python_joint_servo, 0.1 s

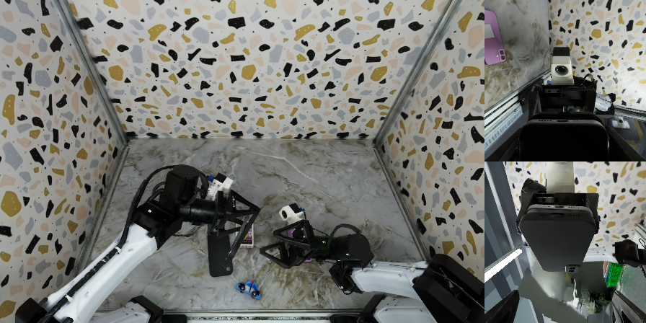R joints 41 75 14 86 -49 111, 135 -19 273, -4 96 28, -3 28 -96, 92. L joints -29 64 55 -23 55 -65, 190 40 296, 3 -95 -30, 3 -30 95, 74. Camera -138 62 889, 65 -1 -76, 0 -100 1
right.servo_j([0.716, 1.312, 0.248, 1.500, -0.857, 1.941])
right.gripper.move(0.092)
left.servo_j([-0.508, 1.122, 0.963, -0.410, 0.953, -1.131])
left.gripper.move(0.074)

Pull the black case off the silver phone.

right.servo_j([0.716, 1.311, 0.248, 1.500, -0.857, 1.938])
left.servo_j([-0.524, 1.093, 0.937, -0.368, 0.910, -1.168])
left.gripper.move(0.055)
